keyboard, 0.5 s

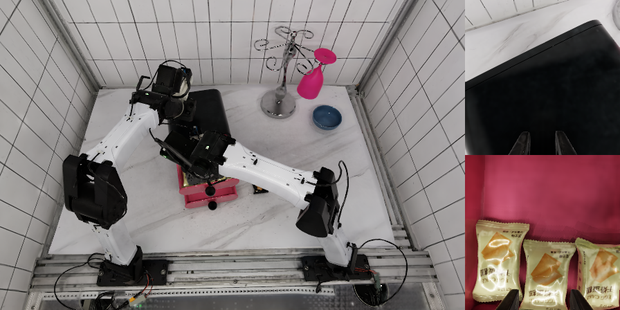R -72 698 352, -9 93 36, 96 -1 26, 43. L -141 684 574, 18 78 60, 96 0 -28, 23. Camera 884, 1 86 50, 100 -1 0

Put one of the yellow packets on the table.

R> f12 w4 e1 L> x1
